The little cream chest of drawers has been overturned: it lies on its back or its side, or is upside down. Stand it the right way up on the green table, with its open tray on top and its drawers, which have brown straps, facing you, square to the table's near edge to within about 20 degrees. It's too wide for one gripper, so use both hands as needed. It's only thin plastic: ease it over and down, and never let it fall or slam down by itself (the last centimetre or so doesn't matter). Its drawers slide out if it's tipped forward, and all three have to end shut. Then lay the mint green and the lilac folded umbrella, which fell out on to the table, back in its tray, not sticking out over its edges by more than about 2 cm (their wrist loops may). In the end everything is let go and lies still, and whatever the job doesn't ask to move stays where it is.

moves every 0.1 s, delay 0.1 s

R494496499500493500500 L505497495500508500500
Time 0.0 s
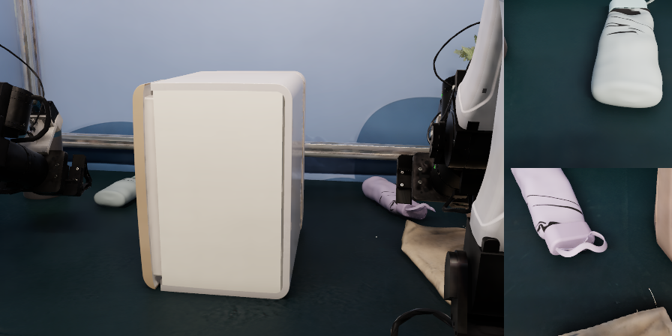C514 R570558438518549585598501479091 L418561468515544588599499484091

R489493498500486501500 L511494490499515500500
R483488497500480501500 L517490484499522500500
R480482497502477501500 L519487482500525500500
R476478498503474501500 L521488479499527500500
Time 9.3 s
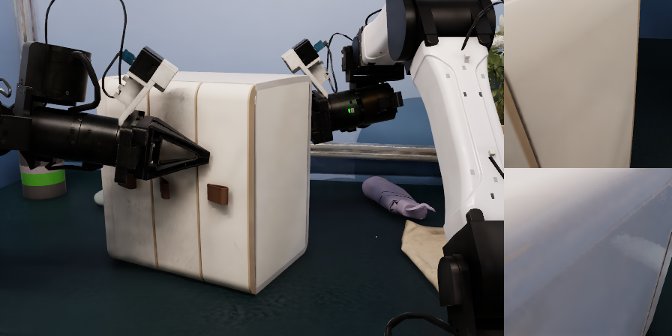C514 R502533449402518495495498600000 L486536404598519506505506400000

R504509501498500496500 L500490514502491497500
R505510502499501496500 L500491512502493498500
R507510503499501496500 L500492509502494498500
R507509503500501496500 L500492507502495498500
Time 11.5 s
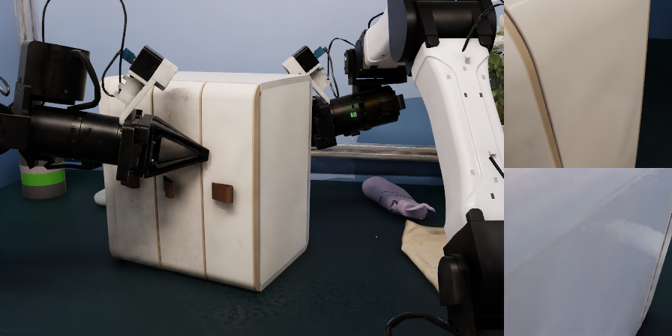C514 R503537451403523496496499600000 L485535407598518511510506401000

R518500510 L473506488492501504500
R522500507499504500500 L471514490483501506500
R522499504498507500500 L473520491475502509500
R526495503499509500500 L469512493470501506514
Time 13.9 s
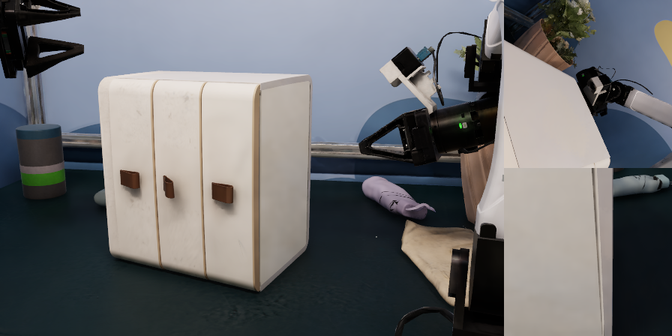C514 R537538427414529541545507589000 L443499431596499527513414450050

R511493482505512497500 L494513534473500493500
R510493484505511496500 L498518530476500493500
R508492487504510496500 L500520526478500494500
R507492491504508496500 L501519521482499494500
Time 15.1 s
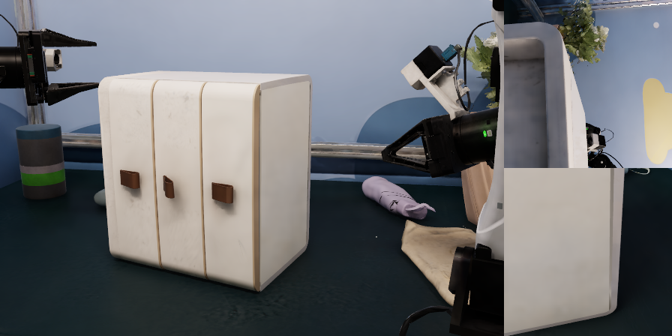C514 R541538414426531559564506577000 L442511449595499531501400493053

R503495499504502497500 L504518501491501499500
R502495500504501497500 L503517500492501499500
R502495501504501497500 L502515499493501500500
R502494502504501497500 L502514498494501500500
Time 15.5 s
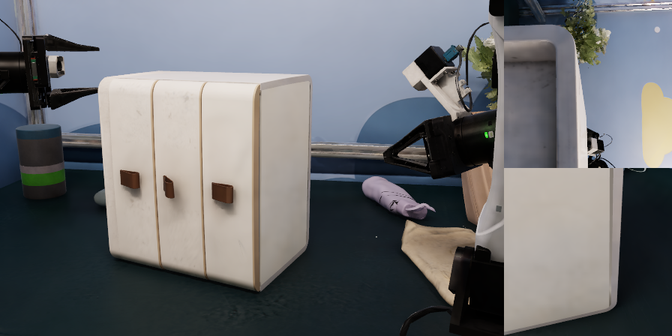C514 R541538414427532560565506575000 L443512450595499531500400497053

R501494502504500497500 L502513498494501500500
R502494502504500497500 L502513498494501500500
R501495502503500497500 L502511499495501500500
R501496502503500497500 L501508499496501500500
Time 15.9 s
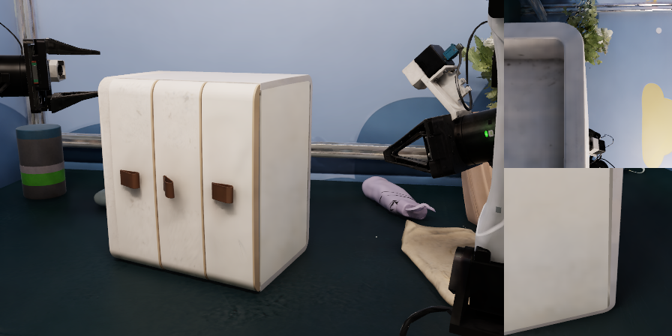C514 R541537414427532561566505575000 L443514450595500531500400499053

R501497502502500498500 L501506499
R501498501 L500503499
hold
hold
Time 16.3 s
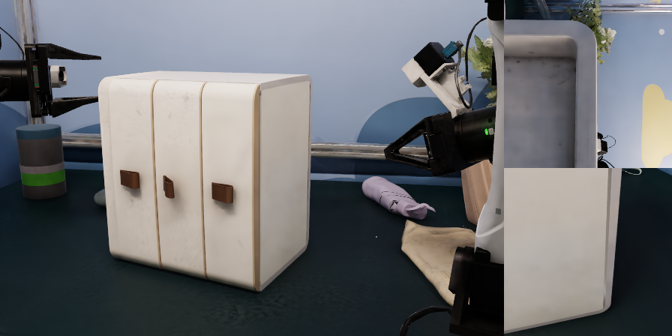C514 R542537414428532562566503575000 L443515449595501531500400501053

hold
hold
hold
hold
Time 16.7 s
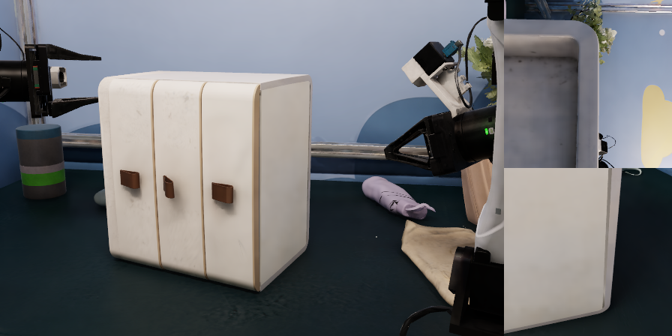C514 R542536414428532562566502575000 L443516449595501531500400502053

hold
hold
hold
L509500498
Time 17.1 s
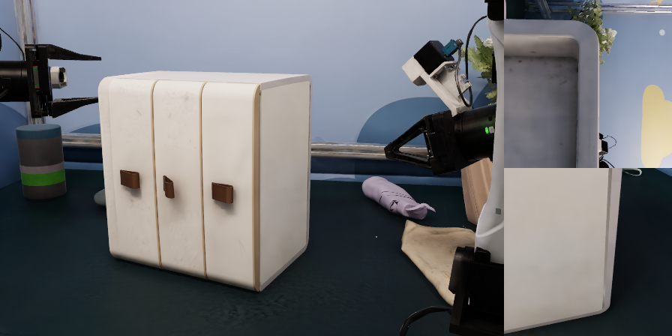C514 R542536414428532562566502575000 L443516449595501531500400502053

L518500496
L525500495
L523500497
L516499500501496500500
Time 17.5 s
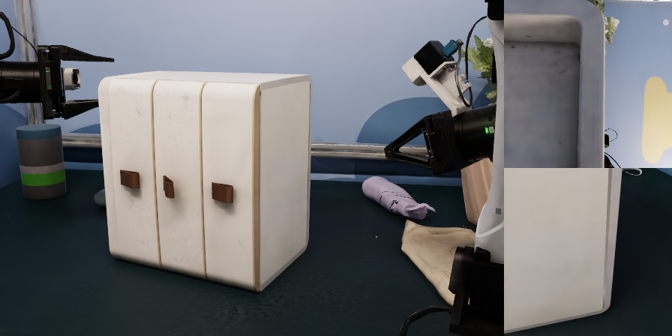C514 R542536414428532562566502575000 L449516447596501527500400503053

L512498502502496500491
L510497502502496500491
L509497502502496500494
L506497502502497500500
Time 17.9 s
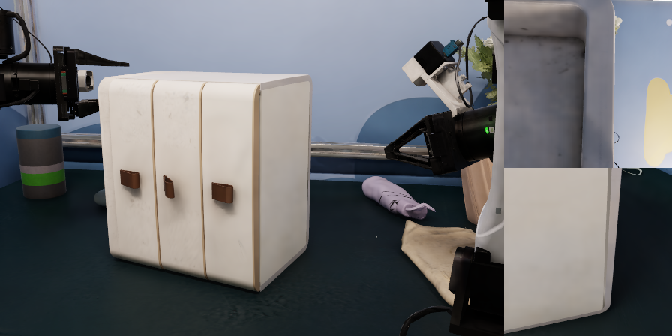C514 R542536414428532562566502575000 L454517447596502527501400504045

L505496502502497500494
L506496502503497500494
L508496501503497500500
L508496502503497500500
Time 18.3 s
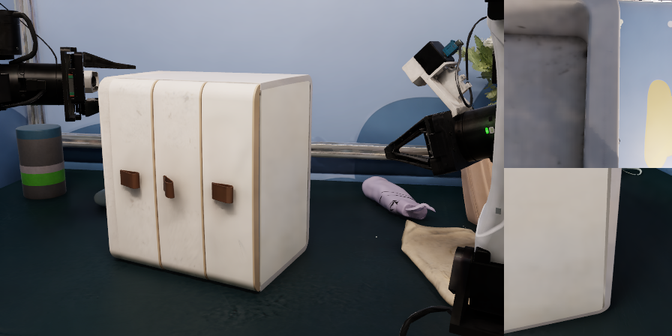C514 R542536414428532562566502575000 L457517446596502528501400504040

L505496503503497500500
L502496503503497500461
L501496503503498500461
L500498502501498500485
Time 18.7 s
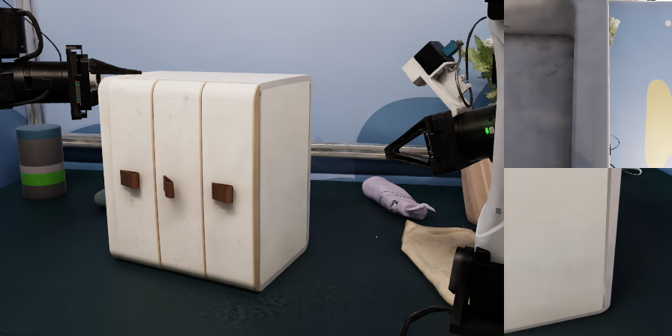C514 R542536414428532562566502575000 L458516446596501529500400501016

L500500502499498500486
L500500502499498500486
L500501502499498500486
L500500502
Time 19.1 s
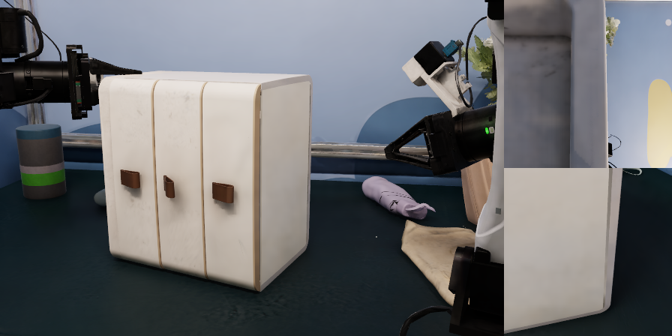C514 R542536414428532562566502575000 L459516446596501529501400501015

hold
hold
hold
hold
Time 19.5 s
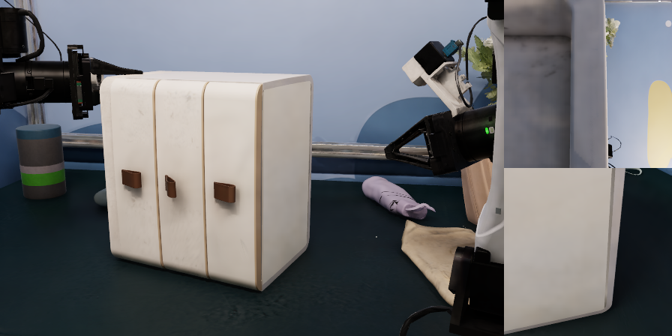C514 R542536414428532562566502575000 L459516446596501530501400501015

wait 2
L499494501502500499490
L499487501505500498490
L499479500509500497490
L500471499513500496490
L496463499515498498490
L492456499517495499490
L487449496519493502490
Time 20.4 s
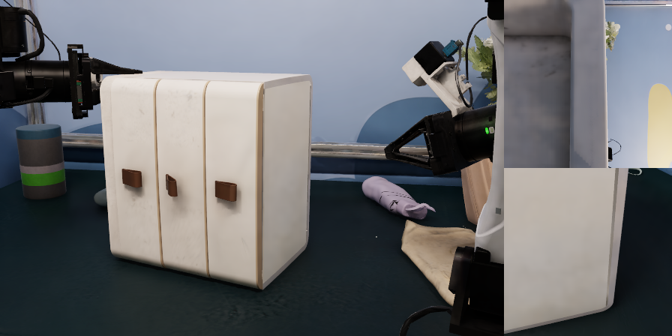C514 R542536414428532562566502575000 L458515447595502532501400501015

L484444495522493505490
L477440496523493508490
L472438497524493510490
L468438497524494511490
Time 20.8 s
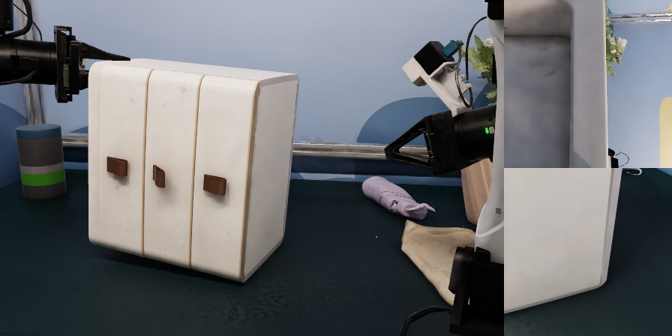C514 R542536414428532562566502575000 L453510446591509540510401498015

L467440495523495513490
L468442492523498514490
L470443490522500514490
L474446488522502515490
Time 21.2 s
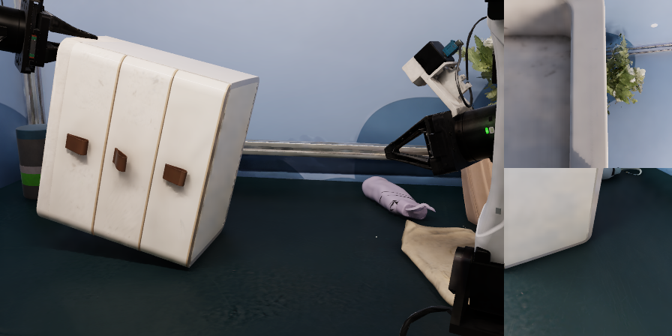C514 R542536414428532562566502575000 L440502449583520552526404496015

L479448487522504516490
L490449487522505516490
L499449488522506516490
L518451489522507515490
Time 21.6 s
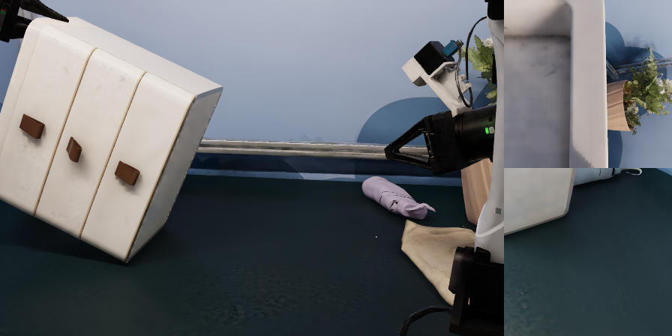C514 R542536414428532562566502575000 L431496448575533558544410494015

L532451490522506515490
L545454490521506513490
L547457493520503510490
L533459501519501505490
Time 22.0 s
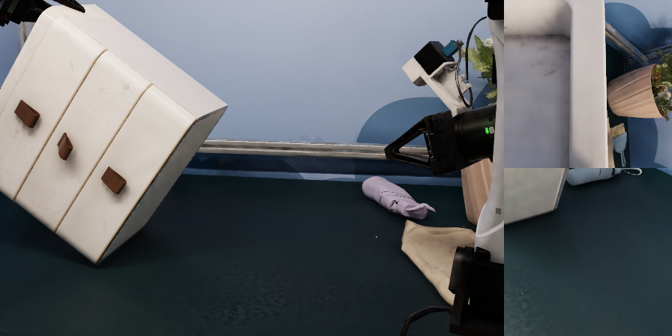C514 R542536414428532562566502575000 L441493442570544556560421488015

L531461505517498504490
L534462506516496503490
L530462507516497502490
L533464506515497501490
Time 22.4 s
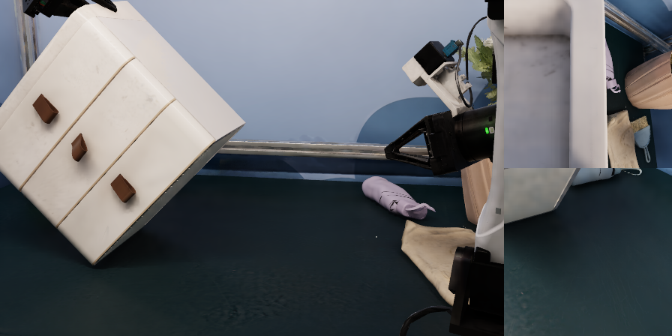C514 R542536414428532562566502575000 L452493439565552556570430483015

L535465506514496501490
L531466506514496499490
L534468505514497500490
L537470504513496500490
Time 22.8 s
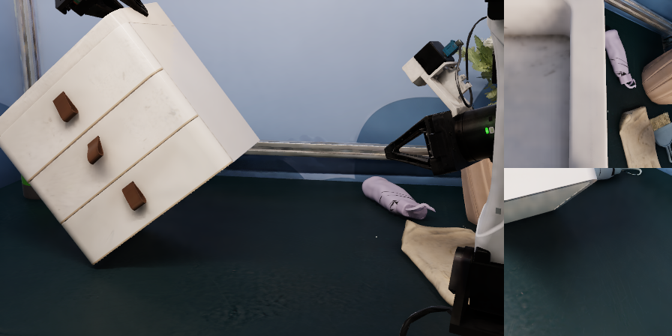C514 R542536414428532562566502575000 L462494437558557558578440482015

L533470506512496498490
L536473505512497499490
L537475504511497499490
L533475506510497498490
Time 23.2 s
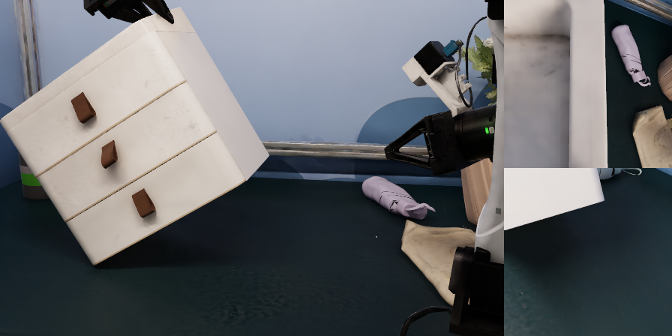C514 R542536414428532562566502575000 L471497436550562561584450481015

L536479503510497500490
L538482502510497500490
L532481503510497499490
L535485502510498501490
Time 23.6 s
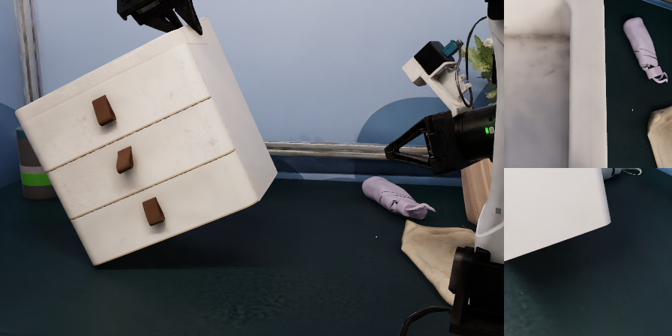C514 R542536414428532562566502575000 L481501434542566563590461481015

L536487502509498501490
L530484504509498499490
L530487502509498500490
L529489502509498501490
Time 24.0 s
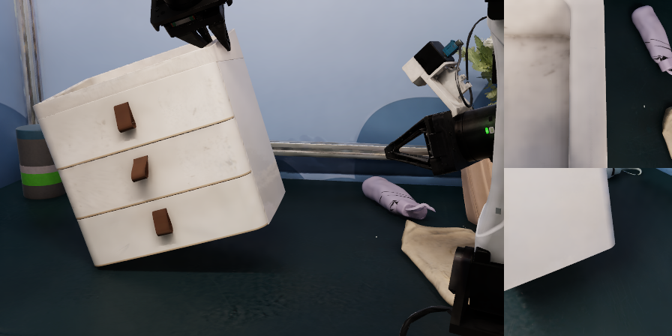C514 R542536414428532562566502575000 L490505432535568565594471480015

L532493503509498502490
L532496501509499504490
L528495502508498503490
L526494503508498502490
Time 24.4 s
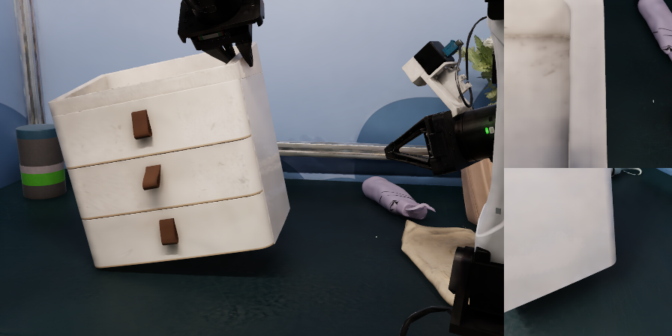C514 R542536414428532562566502575000 L498510430527570566596482480015

L523494503508498502490
L521493503508499501490
L519493503508499501490
L518493504508499501490
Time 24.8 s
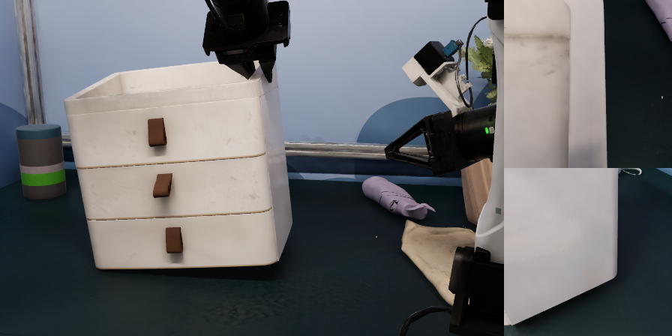C514 R542536414428532562566502575000 L503515429521570568597490480015

L516492504508499501490
L515493504507499501490
L513492504507499500490
L512492504507499500490
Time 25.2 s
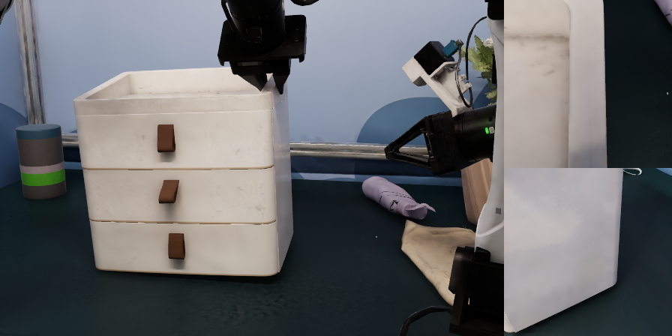C514 R542536414428532562566502575000 L507519428517571569598496480015

L509494504505500500490
L507496504504500500490
L505498503503500501490
L504501502502501501490
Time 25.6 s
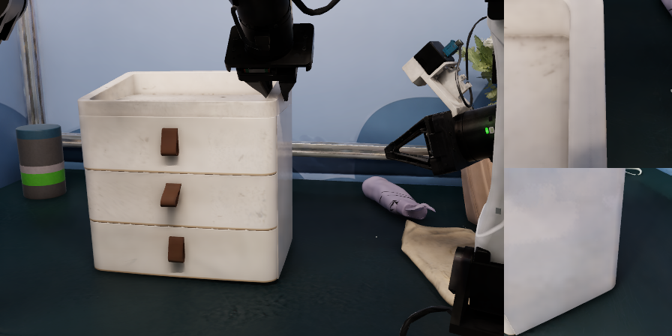C514 R542536414428532562566502575000 L508521427515571569598499480015

L505503501500501502490
L504505500499502502490
L505504500499502502528
L504504499499502502528
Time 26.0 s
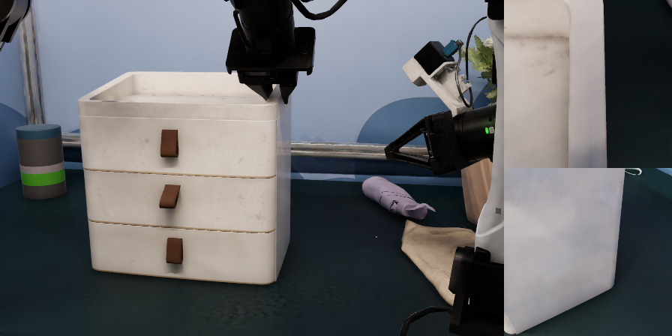C514 R542536414428532562566502575000 L508521428514571569598501480017

L505503499499502501522
L506504500
L507504500
L507504500
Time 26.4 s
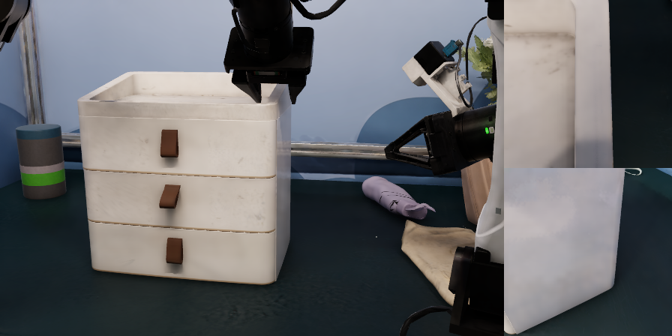C514 R542536414428532562566502575000 L508521427513571569598502480041

L506494496500502500506
L504485491500502500506
L501476486499502501509
L496474484499501502506
L494486488499500503500
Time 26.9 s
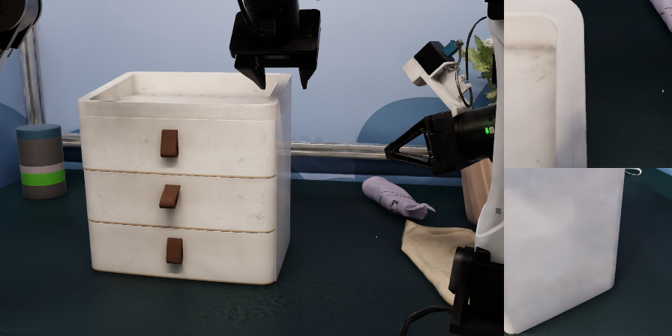C514 R542536414428532562566502575000 L510515425517570569598498478051

L491500493499499505500
L492508497499499506500
L495507499499499504500
L498506500
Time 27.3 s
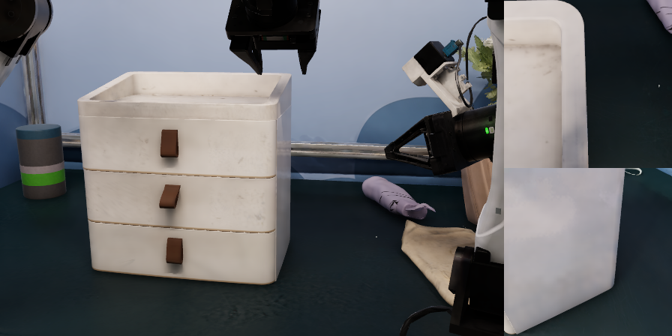C514 R542536414428532562566502575000 L509512423516571569597500477052

L499503500
L500502500
hold
hold
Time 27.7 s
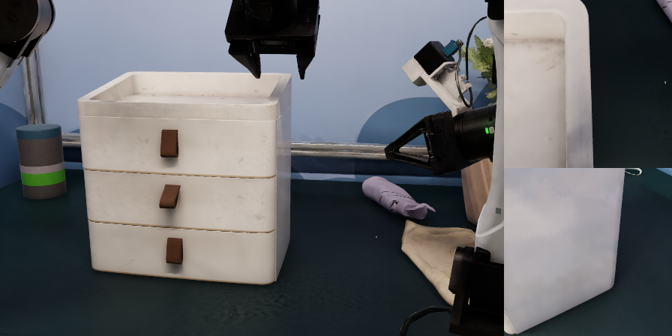C514 R542536414428532562566502575000 L509513423514572568598502478052

hold
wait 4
R503501507499502499500 L490490504500502500500
R505503513497503498500 L479481508500504501500
R508505519495504497500 L469471511500505501500
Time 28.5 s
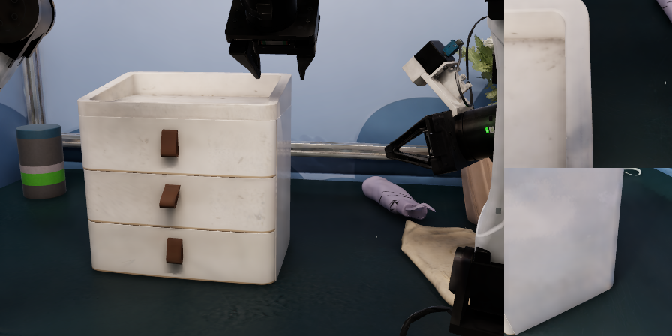C514 R542536415429532562566502575000 L508513423513572568597503478052

R507505516495504497500 L473468509500505498500
R507505517495505496500 L472467516499505496500
R508506517495506496500 L472475521498506498500
R509507521494506496500 L470480527497506499500
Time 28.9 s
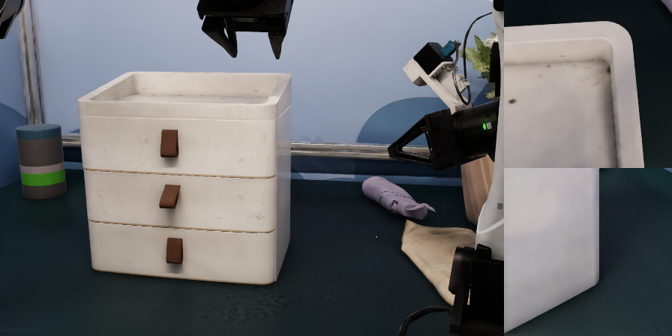C514 R544537419431536563569504573000 L500506427514572568597504475052

R508506517496505497500 L479484520498505498500
R508506517496506497514 L483486522498506497500
R508507518496506496507 L486490526499506497500
R509507522495507496500 L483492534498505496500
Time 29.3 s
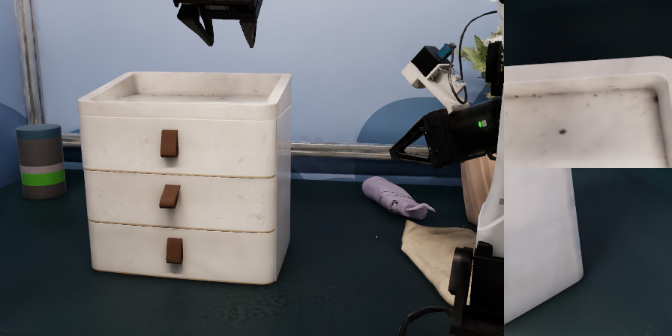C514 R546539424435540565572505569006 L492503435514573567597505474052

R508505518496506496500 L486491528499504496500
R508505518496506496509 L489491526500505494507
R508506519496506496509 L491493527500506494507
R508508522496507496505 L489495534500505494500
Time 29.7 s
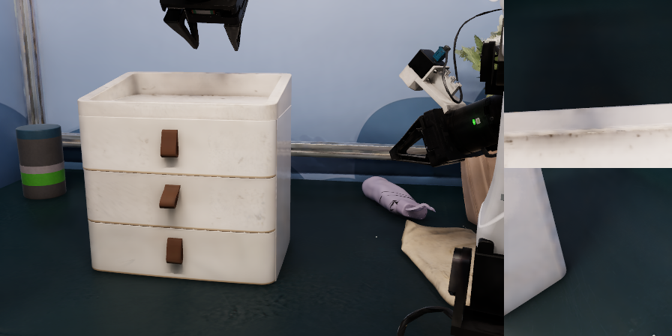C514 R548540429439544566575506566010 L486504446513574566597505475057

R507507518497506497500 L492491529501504494500
R507506518497507496512 L493493528502504494505
R508505520497507496512 L494498529502505494505
R508506524496508496507 L490501535501505494500
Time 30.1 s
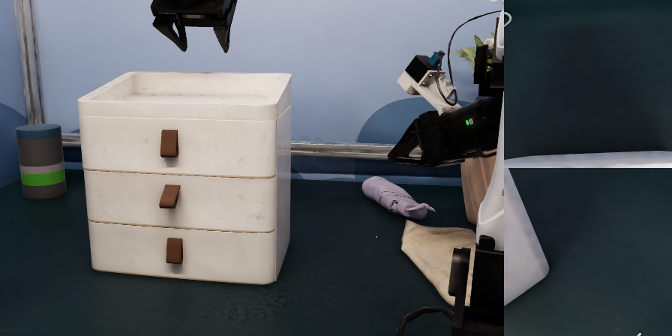C514 R550543433443548567578508562021 L482506456513575565597504476062

R507505519497506496500 L491496530502504493500
R507506519497507496515 L492494529503505493506
R507506520497507496514 L493498529503505493506
R508507523497508496507 L490500534503505493500
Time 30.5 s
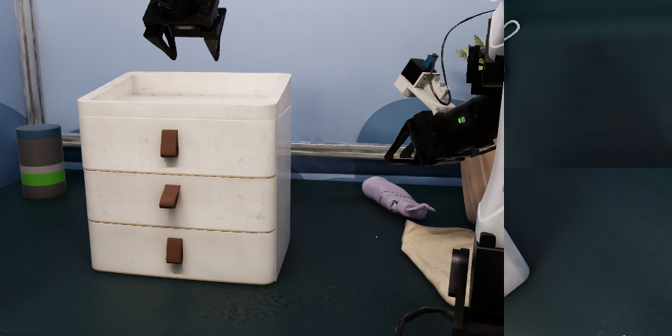C514 R551544438447552567581508558035 L477509467514575565597502477067

R507506519498507496500 L491497529503504494500
R507506519498507496515 L491498529504505494506
R507506521497508496515 L492503529504506494506
R507506525497508496508 L487509535503506495500
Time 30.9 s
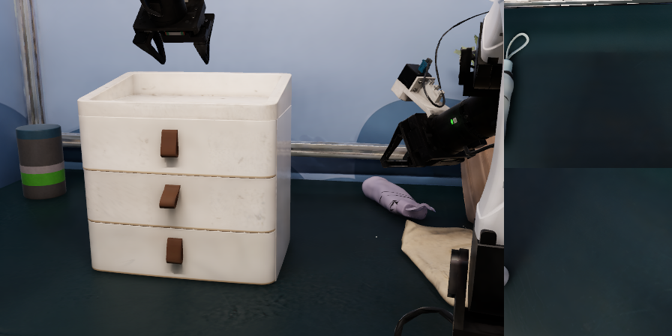C514 R553547443452555568584508553049 L472511476515574565597500477072

R506505519498507496500 L489503529504505495500
R506505519498508496514 L490502529505505494506
R506506520498508496514 L491509529504506495506
R506507524497509496507 L486513533504506495500
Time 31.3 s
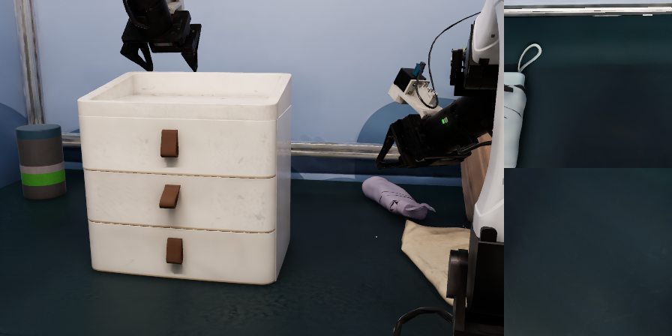C514 R554548448457559568587508548063 L465515484517573566597498477077

R506505520498507496500 L488507528504505495500
R507505519498508496512 L488510527504506495506
R507505520498508496512 L489512526505507495506
R506507524498509496507 L483517529505507496500
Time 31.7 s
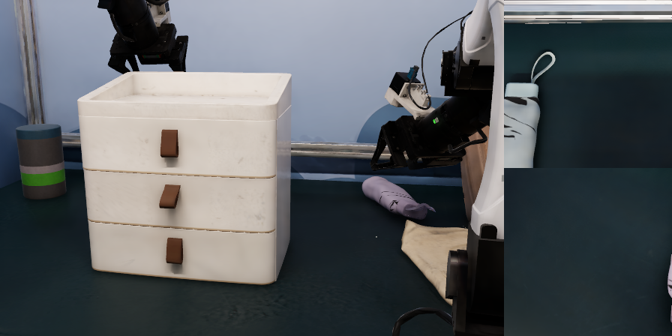C514 R555550453462562569590508543075 L458520492518573566597497477083

R505506519499507496500 L486512525505506496500
R505506519499508496509 L487512523506507496505
R506506520499508496508 L487515520507508496505
R506506525499509496500 L482521521507508496500
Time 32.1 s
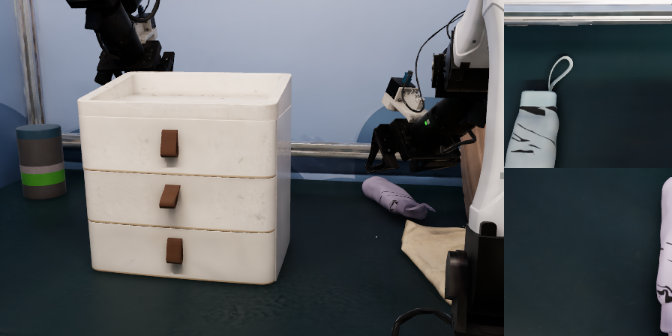C514 R555553458467565568592507538084 L451527498519573566597496476087

R505505520499507496500 L486511518507507496500
R506506520499508496500 L488509515509507496500
R507506521499509496500 L490514512509508496500
R507508523498509496500 L486525508508508497500
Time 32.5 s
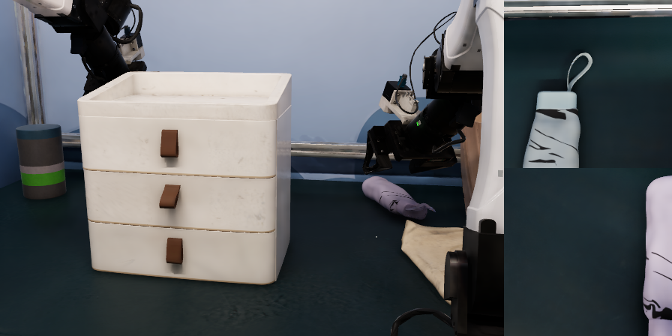C514 R556554463472567569594506533086 L444537502520572566597496475088

R506506518498508496500 L489511509508507497500
R507507517498508496500 L491507507510506497500
R508508518498508496500 L494509503511506497500
R508510519497509496500 L492519497510506498500
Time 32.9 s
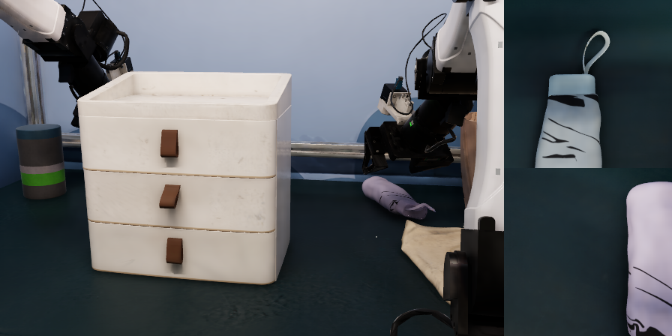C514 R558556469478569569596504527086 L438548501521572566596497473088

R506510515497508497500 L493508498510505498500
R506510512498507497500 L496496502512505497500
R506508510498506497500 L499489503513504497500
R506508511498506497500 L498491500512504497500
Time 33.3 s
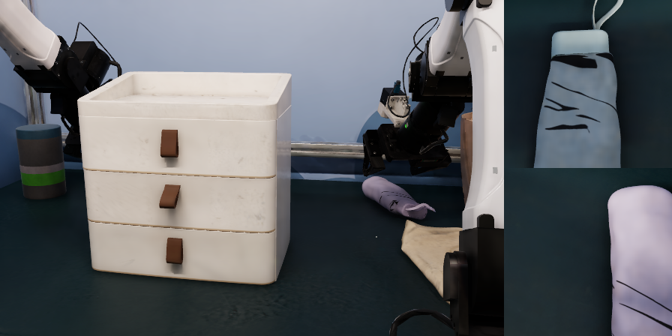C514 R560558473483571569598503522086 L435560497520573565596498472088

R505507510499505498500 L498489500511504497500
R504506509499504498500 L499485502511503497500
R503506507499504498500 L499481504511503497500
R503505507499504498500 L499481503510503497500
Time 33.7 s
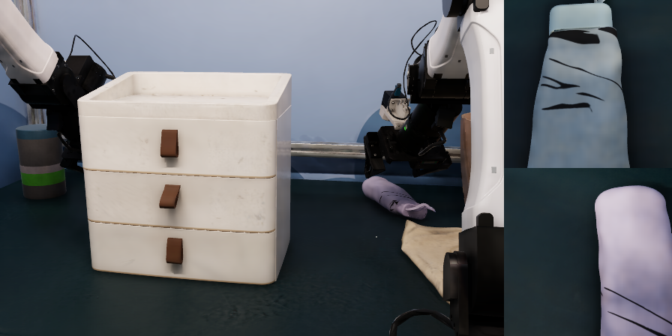C514 R561559475485571568598502519086 L434565495520573566596499471088

R503505506499504498500 L499482503510503498500
R502505507499503498500 L498484502509503498500
R502505507499503498500 L498485502509503498500
R501505505499503498500 L498483503509503498500
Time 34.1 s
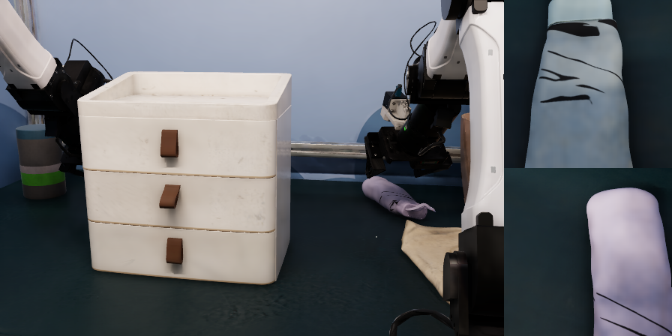C514 R562560477487572568599502517086 L434566494521572567596500471088

R500504504499503498500 L499480504509502498500
R500504503499502498500 L500478505508502497500
R500504503 L500478505508502497500
R500504503 L500478505508502497500
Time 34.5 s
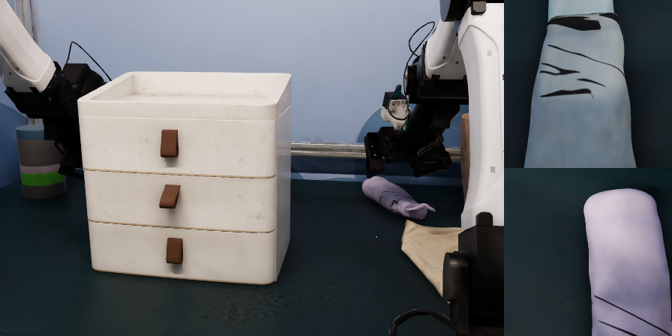C514 R562560477488572568599502516086 L433567494520571567596500471088

R500504502 L500478505508502497500
R500502502 L500480505507503498500
R501499502 L501487503505502499500
R501498501 L502497501
